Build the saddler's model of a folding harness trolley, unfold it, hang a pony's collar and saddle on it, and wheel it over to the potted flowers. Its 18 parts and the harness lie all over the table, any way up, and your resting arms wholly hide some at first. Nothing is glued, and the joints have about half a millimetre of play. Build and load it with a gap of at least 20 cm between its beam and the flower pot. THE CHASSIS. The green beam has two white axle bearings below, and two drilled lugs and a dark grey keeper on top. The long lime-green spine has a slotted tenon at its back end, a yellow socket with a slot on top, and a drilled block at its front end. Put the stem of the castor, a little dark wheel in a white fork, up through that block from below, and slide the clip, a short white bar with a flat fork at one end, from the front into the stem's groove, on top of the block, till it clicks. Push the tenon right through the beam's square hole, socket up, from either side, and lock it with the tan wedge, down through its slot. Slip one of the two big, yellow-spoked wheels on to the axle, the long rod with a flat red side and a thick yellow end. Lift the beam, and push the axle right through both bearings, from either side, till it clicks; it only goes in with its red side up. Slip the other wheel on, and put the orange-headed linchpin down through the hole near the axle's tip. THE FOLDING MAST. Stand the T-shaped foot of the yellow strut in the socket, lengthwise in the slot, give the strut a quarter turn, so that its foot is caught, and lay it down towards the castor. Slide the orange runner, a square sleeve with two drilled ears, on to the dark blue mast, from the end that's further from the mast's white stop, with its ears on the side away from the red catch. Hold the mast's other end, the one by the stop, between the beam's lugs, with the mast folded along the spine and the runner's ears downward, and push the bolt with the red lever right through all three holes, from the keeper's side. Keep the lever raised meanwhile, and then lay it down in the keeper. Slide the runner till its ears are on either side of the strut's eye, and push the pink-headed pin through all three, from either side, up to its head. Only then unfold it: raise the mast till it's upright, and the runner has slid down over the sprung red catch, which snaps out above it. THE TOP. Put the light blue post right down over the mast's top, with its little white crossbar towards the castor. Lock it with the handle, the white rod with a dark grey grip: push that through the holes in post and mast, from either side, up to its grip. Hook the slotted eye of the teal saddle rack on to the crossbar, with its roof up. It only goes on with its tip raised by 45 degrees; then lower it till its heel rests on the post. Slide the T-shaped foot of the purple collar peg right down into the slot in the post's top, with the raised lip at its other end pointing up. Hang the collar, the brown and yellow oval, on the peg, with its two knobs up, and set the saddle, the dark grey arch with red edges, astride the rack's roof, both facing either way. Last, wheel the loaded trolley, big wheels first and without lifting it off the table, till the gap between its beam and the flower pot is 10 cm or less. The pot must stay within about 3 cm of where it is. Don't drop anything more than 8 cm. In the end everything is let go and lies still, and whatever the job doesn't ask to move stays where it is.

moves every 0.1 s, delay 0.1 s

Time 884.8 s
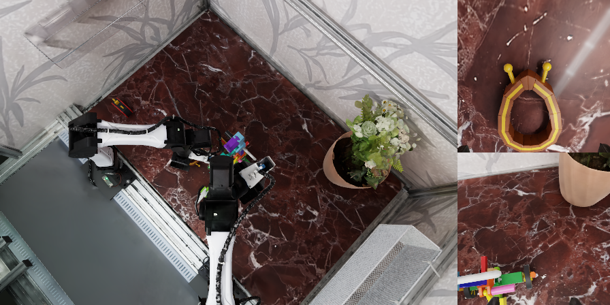C578 R522718278559568545557504418046 L463778302500600495471495404087

L486502505512500524500
L484503505511500522500
L480500507509500517500
L481498508507499512500
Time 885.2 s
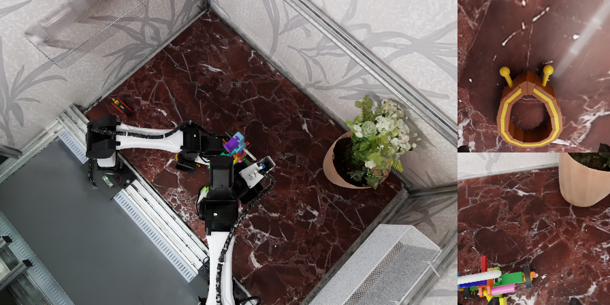C578 R522718278559568545557504418046 L464780302484599503471498404087

L483496507505499509500
L486496506504499508500
L487497505503499507500
L488497505503499507500
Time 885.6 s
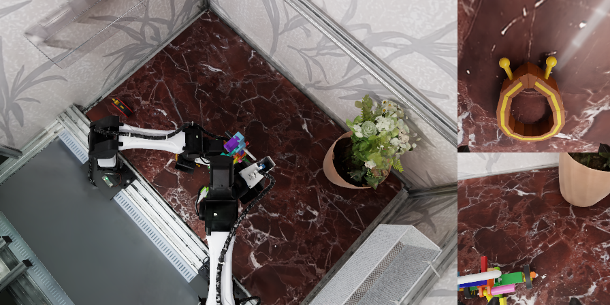C578 R522718278559568545557504418046 L463779303480598505471499404087

L489498504503500506500
L492499503502500504500
L495499502
L497500501
